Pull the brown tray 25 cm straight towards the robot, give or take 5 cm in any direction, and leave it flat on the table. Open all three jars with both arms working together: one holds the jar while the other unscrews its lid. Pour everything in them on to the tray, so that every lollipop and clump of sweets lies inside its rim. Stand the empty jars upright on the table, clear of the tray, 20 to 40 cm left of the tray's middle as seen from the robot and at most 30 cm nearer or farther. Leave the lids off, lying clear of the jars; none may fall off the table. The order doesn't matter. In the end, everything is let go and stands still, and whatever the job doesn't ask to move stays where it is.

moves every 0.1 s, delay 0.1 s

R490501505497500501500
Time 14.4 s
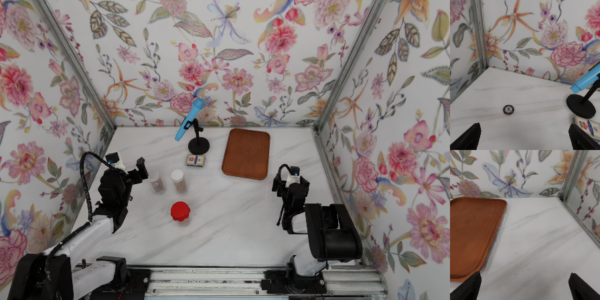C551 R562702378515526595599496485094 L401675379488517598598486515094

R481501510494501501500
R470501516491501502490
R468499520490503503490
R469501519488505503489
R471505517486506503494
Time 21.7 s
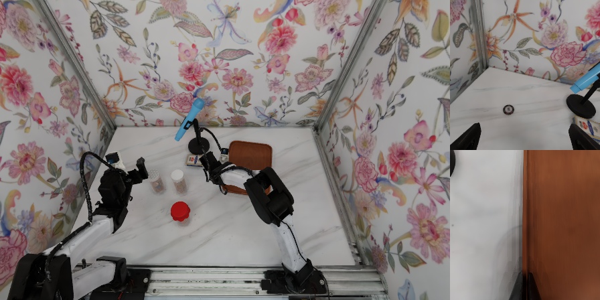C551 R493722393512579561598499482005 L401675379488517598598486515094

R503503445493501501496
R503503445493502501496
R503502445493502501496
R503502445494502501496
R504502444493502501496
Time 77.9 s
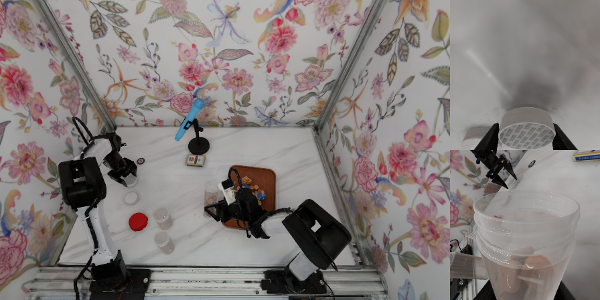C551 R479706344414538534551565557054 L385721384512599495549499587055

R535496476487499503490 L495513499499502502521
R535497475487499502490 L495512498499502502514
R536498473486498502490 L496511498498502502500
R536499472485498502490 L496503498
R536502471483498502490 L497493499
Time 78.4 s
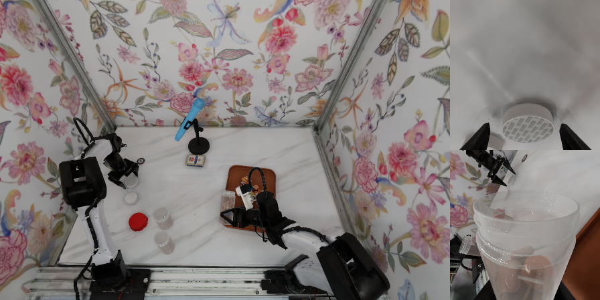C551 R495703336414540532551573545054 L384723384511599494550500586074

R529507472479499503490 L498480500
R522510473475500504490 L499470501
R509513479472502506490 L499460501
R500511486472505508490 L500453499
R493509493472507509490 L500451497
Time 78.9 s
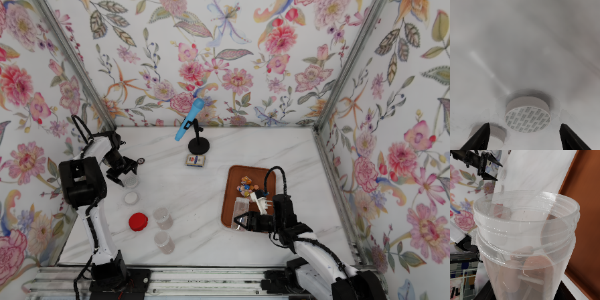C551 R505705330415545527551583522054 L383718385510599493551501586074

R491506499473510510490 L501451494
R489503503476511511490 L501463493
R488500506478511511490 L501473492
R490497510480511510490 L501481493
R492494513482511508490 L501483495
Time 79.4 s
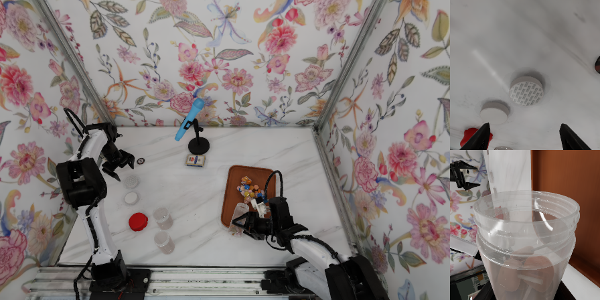C551 R503710328414546521543588481054 L383709384511599491551502586074

R493491514485511508490 L500483498
R493488515486510507490 L500484499503500501500
R493486516487509507490 L500484500503500501500
R494485518487509507490 L500486501503500501500
R494483518488508507490 L500491501
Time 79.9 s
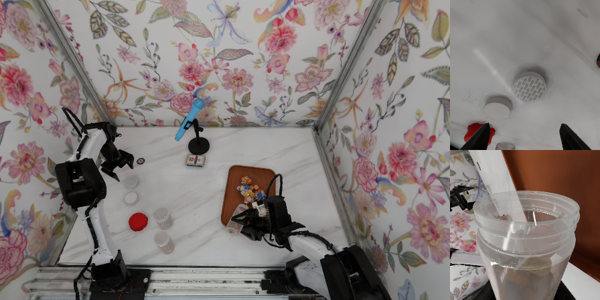C551 R502710329414546522534584458054 L384706384510599492551502586074

R495483517489508506490 L500497500
R495483517489508506490
R496484516488508506490 L500503500
R497484516486508506490 L500503500
R498484516485508506490 L500503500
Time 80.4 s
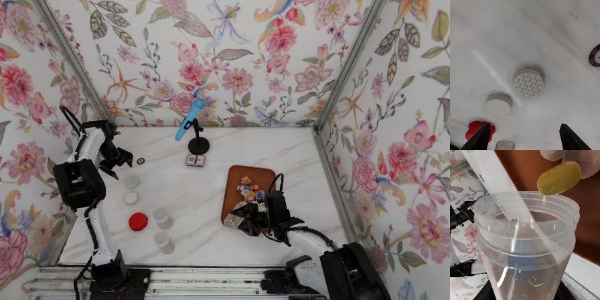C551 R501706333414545523524576440054 L383704384510599493551501586074

R499481518483509507490 L500503500
R500479519481510508490 L500503500
R500478518480510508490 L500502500
R500479515481508508490 L500502500
R500482512483507507490 L500502500
